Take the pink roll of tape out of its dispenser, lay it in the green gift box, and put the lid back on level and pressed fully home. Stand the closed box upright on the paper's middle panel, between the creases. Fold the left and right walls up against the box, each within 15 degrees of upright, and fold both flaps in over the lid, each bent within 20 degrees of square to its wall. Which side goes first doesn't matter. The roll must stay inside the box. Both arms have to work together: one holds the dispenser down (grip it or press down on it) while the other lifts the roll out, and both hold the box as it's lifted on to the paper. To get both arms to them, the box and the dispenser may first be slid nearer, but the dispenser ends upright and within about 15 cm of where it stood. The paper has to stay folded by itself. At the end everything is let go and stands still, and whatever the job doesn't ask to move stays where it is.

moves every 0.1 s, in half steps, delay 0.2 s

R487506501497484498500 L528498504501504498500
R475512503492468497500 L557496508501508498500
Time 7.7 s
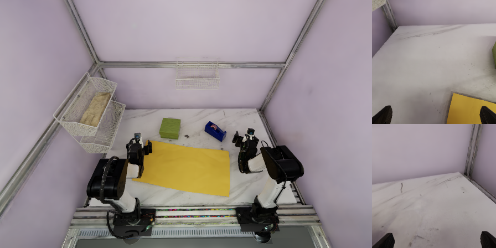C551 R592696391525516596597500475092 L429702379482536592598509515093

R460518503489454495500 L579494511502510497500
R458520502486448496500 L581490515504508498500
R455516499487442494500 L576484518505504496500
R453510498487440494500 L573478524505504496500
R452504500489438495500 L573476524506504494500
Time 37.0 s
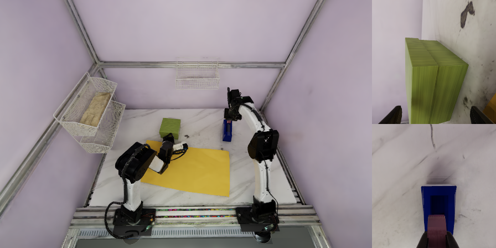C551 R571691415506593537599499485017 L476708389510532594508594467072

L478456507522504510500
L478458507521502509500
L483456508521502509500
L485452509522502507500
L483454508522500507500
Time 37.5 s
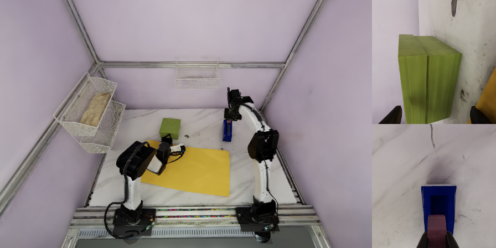C551 R571691415506593537599499485017 L473711389512532594501595468072

L481454507522500507500
L485454505520500506500
L488454504518498505500
L491452503517498504500
L492452505515498503500
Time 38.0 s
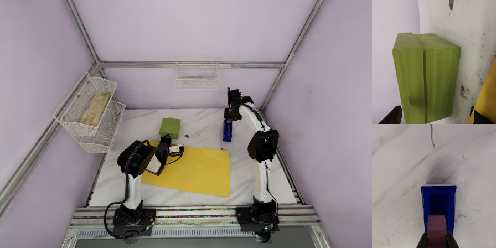C551 R571691415506593537599499485017 L471711390513529595498596471072

L492454505515498503500
L492454505515498503500
L492454505515498503500
L494454506514498500500
L497460505511498498500
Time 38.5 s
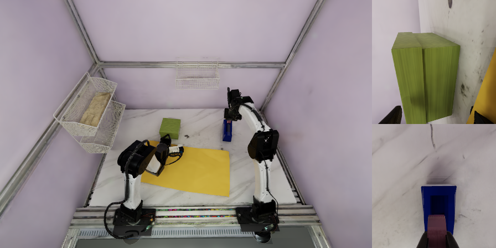C551 R571691415506593537599499485018 L471711390512529595496596472072

L498474503507498497500
L499492502
hold
L498506499
L498506499
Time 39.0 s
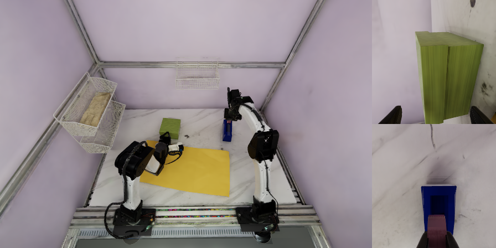C551 R571691415506593537599499485018 L471705390513523597497597478072

L498504499
L498504499
L498506499
L498504499
L500506500
L500504500
L500504500
L502504508499498502490
L501504517499498502490
L503502525500498500494
L505502532
L505506525
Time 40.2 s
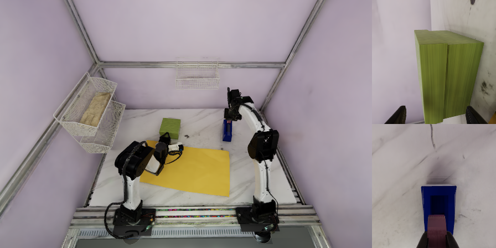C551 R571691415506593537599499485018 L470705391512523597497597478063

L505512522
L506512520
L505512525
L508512524
L508512524
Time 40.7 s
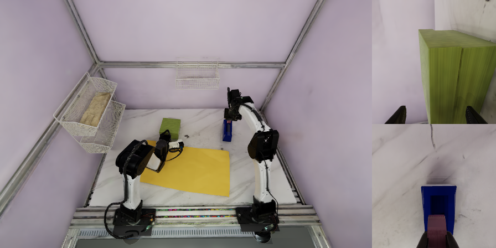C551 R571691415506593537599499485018 L470704395511521597498598479063

L508512524
L507512519
L507514512
L507514507
L507512507
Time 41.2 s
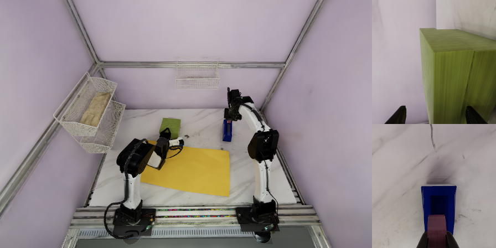C551 R571691415506593537599499485018 L470704398509521597498598479063

L507512507
L507512507
L507510507
L507504504
L505500503
hold
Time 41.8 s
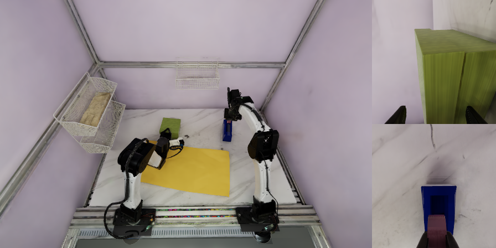C551 R571691415506593537599499485018 L471705399510523597497597477063

hold
hold
hold
hold
R500500500500500500507 L500500500500498500495
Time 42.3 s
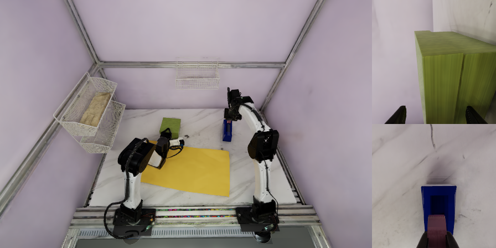C551 R571691415506593537599499485018 L471705399511523597497597477063

L500500500500498500495
L498498499500498500494
L498498499500498500494
L498498499500498500494
L498498499500500500494
L500498500500500500494
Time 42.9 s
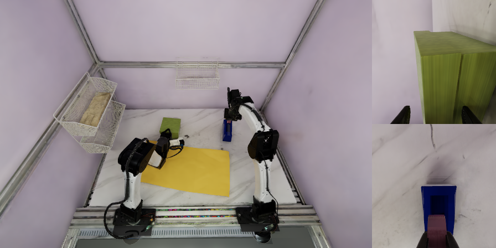C551 R571691415506593537599499485018 L471706399511523597497597477053

L501498498500500500494
L500496500500500500494
L500496500500500500494
L500496500500500500494
L500494500503500499494
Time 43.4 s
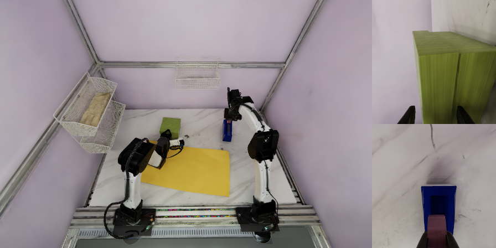C551 R571691415506593537599499485018 L471706399511524597497597476042

L500494500503500499494
L500494500503500499494
L500494500503500499494
L500494500503500499494
L500494500503500499494
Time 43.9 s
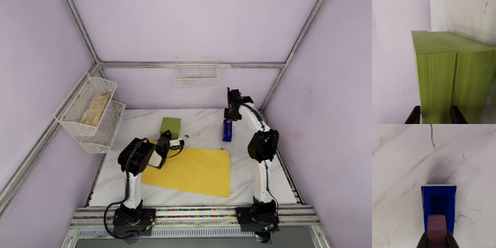C551 R571691415506593537599499485018 L471706399511524596497597476031

L500494500503500499495
L500494500503500499495
R476496494504496501500 L528498494503500499507
R452492486512494500500 L555504488
R430486479522488500500 L579508482500498500500
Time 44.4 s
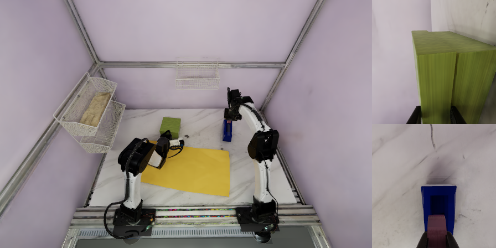C551 R571691415506593537599499486018 L471706399511524597497597477030

R419460478533482500500 L590512482
R422430492547484502500 L585516483498494499500
R427418503554486502500 L575520484496490499500
R430428505552486500500 L562520485496488499500
R428444501550484499500 L556520487494488501500
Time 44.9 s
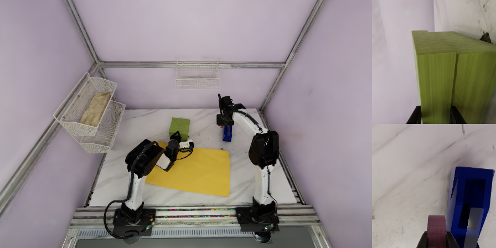C551 R557693408501590543600500497018 L488704395514521597496598480030

R432468501545486501500 L537522491494488501500
R438484500540490500500 L524522496494490501500
R461480508532496502500 L508522498494492501500
R483468515527500503500 L500524500494494501500
R501456517522502503500 L498524499494494501500
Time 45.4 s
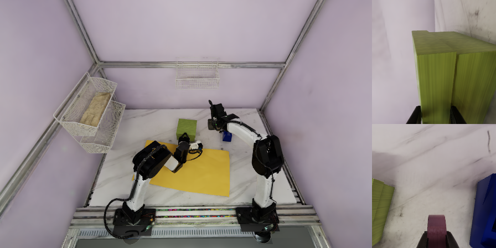C551 R542693404495580559600499509018 L499704393511520597497598480030

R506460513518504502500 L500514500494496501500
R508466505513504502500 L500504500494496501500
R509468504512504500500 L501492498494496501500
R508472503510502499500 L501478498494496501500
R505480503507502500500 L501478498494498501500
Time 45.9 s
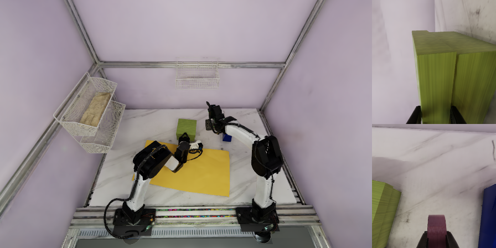C551 R540691406494576564599499510018 L499704393510520597497598480030

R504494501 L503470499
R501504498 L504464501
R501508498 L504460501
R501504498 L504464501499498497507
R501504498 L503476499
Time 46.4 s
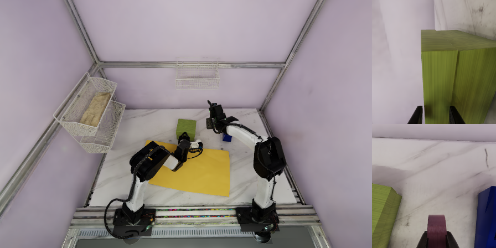C551 R540688406495573568600499509018 L498701393509522597496597478027

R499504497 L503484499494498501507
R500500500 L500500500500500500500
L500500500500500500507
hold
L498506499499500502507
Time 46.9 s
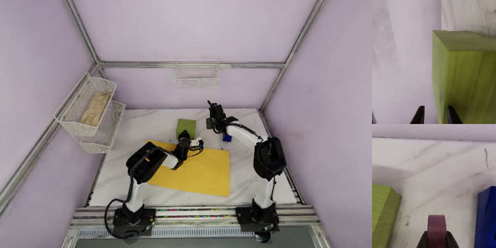C551 R540688406495573568600499509018 L499696393509521597497598479023

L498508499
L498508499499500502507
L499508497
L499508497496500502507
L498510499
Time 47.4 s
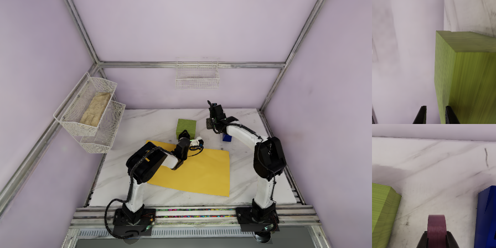C551 R541688406495574568600499509018 L499696394509520598498598480019

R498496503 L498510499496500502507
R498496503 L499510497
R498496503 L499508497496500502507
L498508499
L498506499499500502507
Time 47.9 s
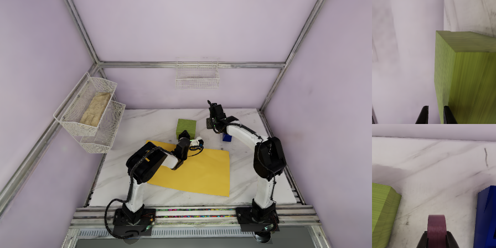C551 R541688406495574567600499509018 L499696394509520598498598480015

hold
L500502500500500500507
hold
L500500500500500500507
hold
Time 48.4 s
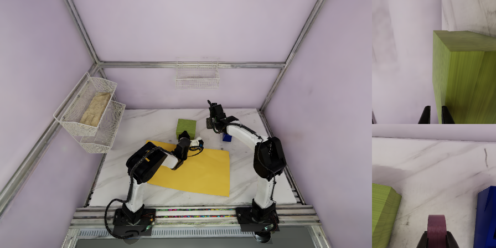C551 R540687406495574568600499509018 L499697393509521597497598479011

L500502500500500500507
hold
L500502500500500500507
hold
L500500500500500500507
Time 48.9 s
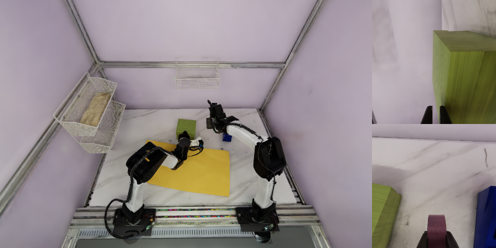C551 R540687406495574568600499509018 L499697393509521597497598479007

hold
L500502500500500500507
hold
L500500500500500500507
hold
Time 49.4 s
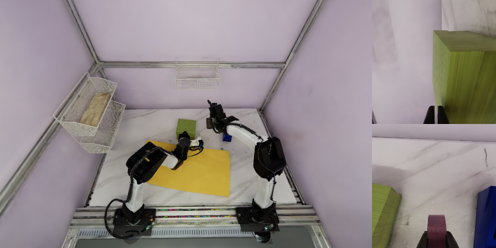C551 R540687406495574568600499509018 L499697393509521597497598479003

L500500500500500500507
hold
hold
L499510487494500501540
L497520472486500503540
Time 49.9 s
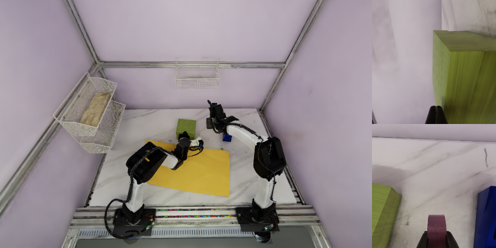C551 R540687406495574568600499509018 L499697393509521597497598479000

L498528482483500504540
L501522496484500502523
L503508509488500500514
L506498513492500497500
L510490518496500495500
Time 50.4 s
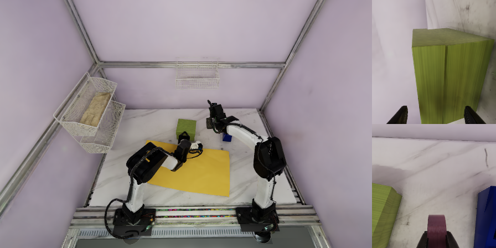C551 R540687406495574567600499509018 L498703390508530595492595471061

L507492522
L506492523
L505496525
L507498526
L508498524
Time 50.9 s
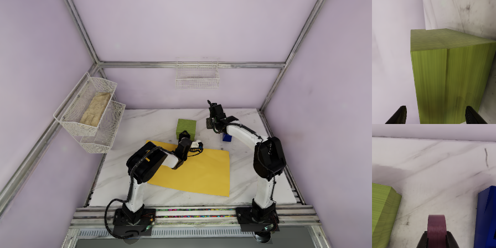C551 R540688406495574567600499509018 L498703393508532595492595469062

L509496520
L507494514
L505494510
L505494510
L505494510
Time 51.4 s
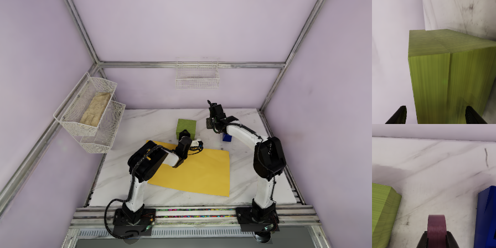C551 R540688406495574567600499509018 L498704395508532594493595468062

L506494509
L505494508
L504498505
hold
hold
hold
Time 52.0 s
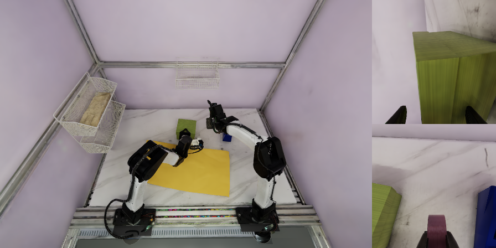C551 R540688406495574567600499509018 L499703396508532594494595469062

hold
hold
L500498500500500500495
L500498500500500500495
L500498500500500500494
L500496500503500499494
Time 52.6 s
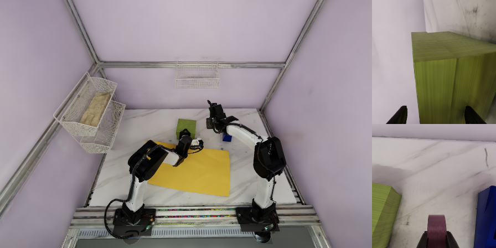C551 R540688406495574567600499509018 L499704396509532594494595468059

L500496500503500499494
L500496500503500499494
L500496500503500499494
L500496500503500499494
L500498500503500499494
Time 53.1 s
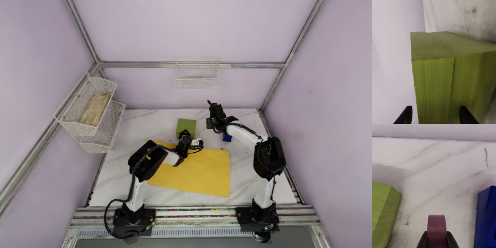C551 R540688406495574567600499509018 L499704396509533594494594468048

L500498500500500500494
L500500500500500500494
L498502499499500502494
L498502499499500502494
L498502499499500502494
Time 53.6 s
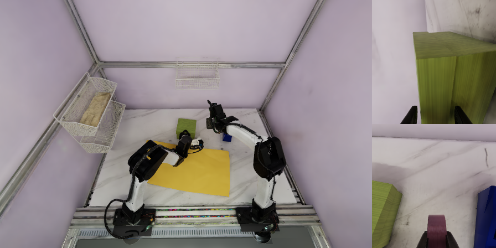C551 R540688406495574567600499509018 L499703396509532594494595469037

L498502499499500502494
L498502499499500502494
L499504497499500502494
L499504497499500502495
L498504499499502502495
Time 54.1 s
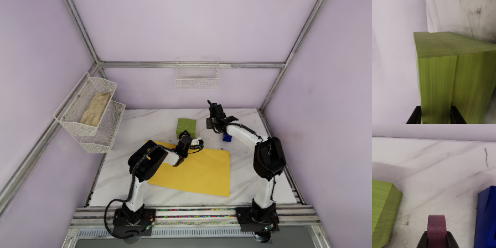C551 R540688406495574567600499509018 L499703396509531595495595469030

L499508497503502499507
L499510497507500500500
L498514496513500499500
L498516496516500498500
L497516493511500498500
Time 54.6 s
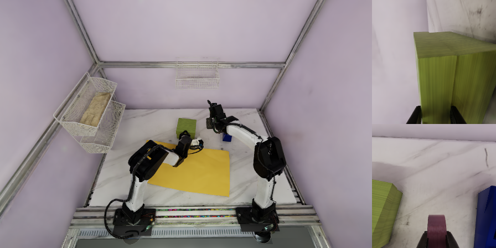C551 R540688406495574567600499509018 L499703396509529595495596471030

L497516493
L497516493
L497516493
L497516493
L496516495
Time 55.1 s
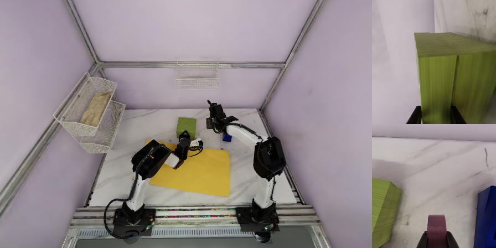C551 R540688406495574567600499509018 L499703396510523597496597478030

L496516495
L495516497
L495516497
L495516497493498503500
L495516497493498503500
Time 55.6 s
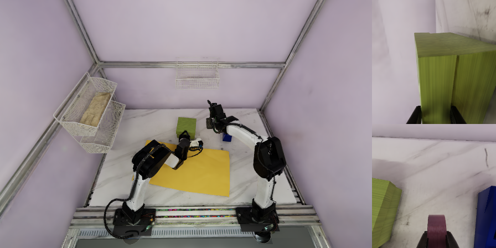C551 R540688406495574567600499509018 L499703396510521597497598479030

L495516497493498503500
L495514497493498503500
L495514497493498503500
L495514497495500504500
L498506499
L502496501
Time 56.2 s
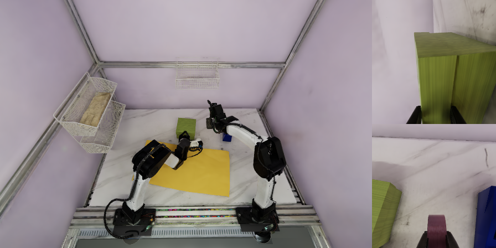C551 R540688406495574567600499509018 L499705396510524597497597477030

L503496499
L503496499
L503496499
L502496501
L503496499
L503496499
L503496499
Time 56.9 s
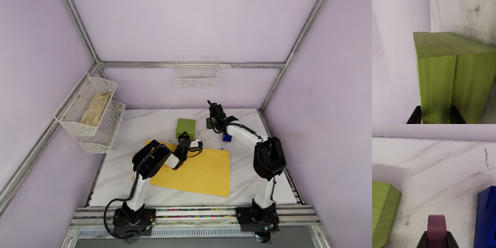C551 R540688406495574567600499509018 L498705396509524597496597476030

hold
hold
L503490499
L502482501
L502476501
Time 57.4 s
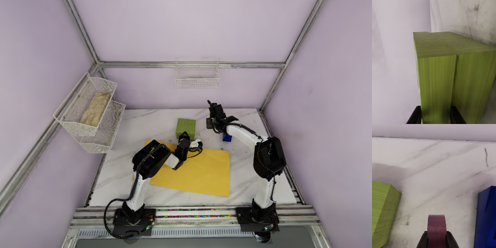C551 R540688406495574567600499509018 L498705396509524597495597476030

L502470501
L502464501
L502458501
L502450504
L504444505503500495500
L506432506504498493500
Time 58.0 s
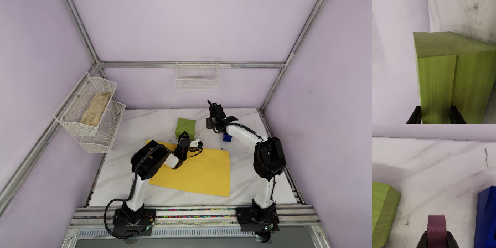C551 R540688406495574567600499509018 L498704395509526596493596474030

L507420507508498491500
L508424510509500489500
L510428511510500488500
L512430515514498485500
L512432515514498485500
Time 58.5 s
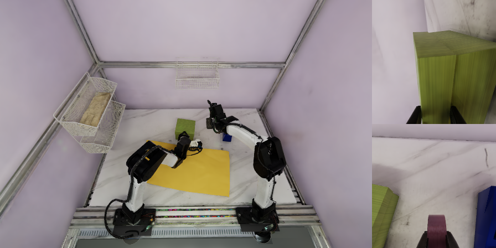C551 R540688406495574567600499509018 L497703394508531595489595470030

L512432515515498484500
L512432515515498484500
L512434515515498484500
L510440514515498484500
L508456510513498487500
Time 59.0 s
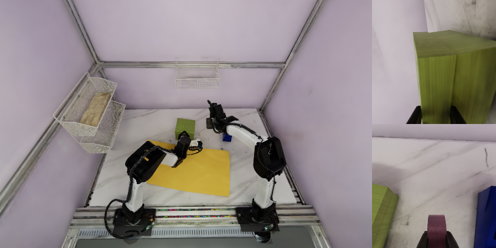C551 R540688406495574567600499509018 L498701395508531595489595470030

L502478504507500493500
L500496500
hold
hold
L498504499
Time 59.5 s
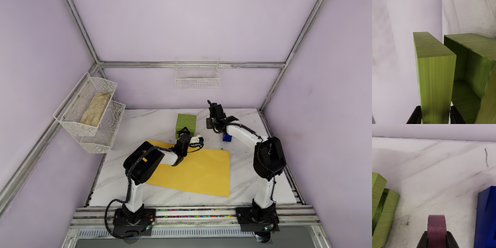C551 R540688406495574567600499509018 L499694396510524597495597476030

L498506499
L498506499
L499506497
R473504504503500499500 L470506502
R446506510504502501500 L442506505
R424508515506502502500 L419502507
R410506513506502502500 L410494511
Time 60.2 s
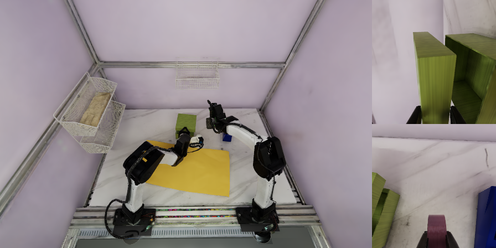C551 R540688407495574568600499509018 L498694396510524597496597476030

R414502511506504502500 L417490510
R422500514507508500500 L426492507502508501500
R429504511506510499500 L429496506502510501500
R429510506502510497500 L429498506501510503500
R428516504501510496500 L429498506501510503500
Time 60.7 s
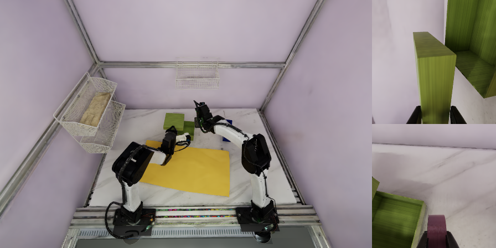C551 R521689411492570571599501511018 L478693398506525597498597475030

R431516503501510496500 L431496508501510503500
R435524501501508496500 L460496503501510503500
R438530500499508494500 L488500500501512503500
R459552497490508493500 L509502497499512504500
R477564495484508492500 L513504494499510504500
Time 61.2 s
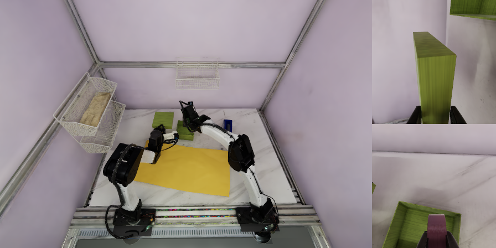C551 R504690414491567574599502510018 L461692401505524597499597476030

R498566489479508491500 L509506494499508504500
R507560485482506491500 L506506494499506504500
R508552484485504493500 L505504496
R507544485489504495500
R504542486489502498500
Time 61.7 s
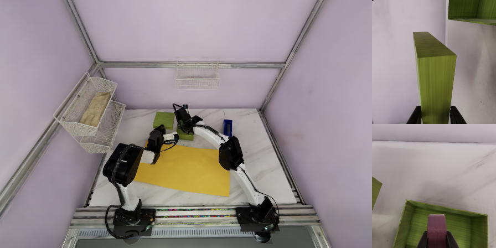C551 R498699415494571570600500508018 L462693400508524597497597476030

R504540486489502498500
R504540486491502496500
R503544485491502496500
R503550485492500495500
R503552488492500495500
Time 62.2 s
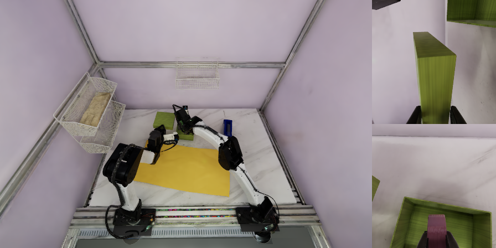C551 R498701415494573569600501507018 L463693400509524597496597476030

R503548488493500496500
R499536490495500497500
R500530488
R501524491
R502524489
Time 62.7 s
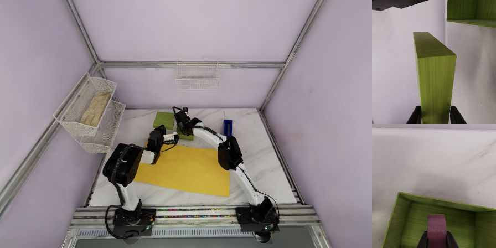C551 R498705415495574567600500507018 L463693400509524597496597476030

R502526489495500497500
R502522489495500497500
R502512494
R502508497
R502508497
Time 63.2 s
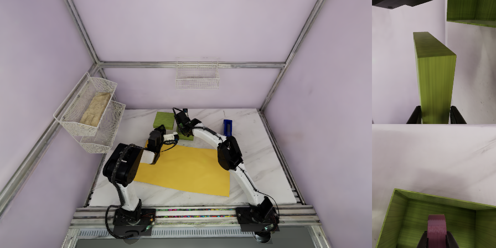C551 R499707414496574567600499507018 L463693400509524597496597476030

R501506498
hold
hold
hold
R500496500
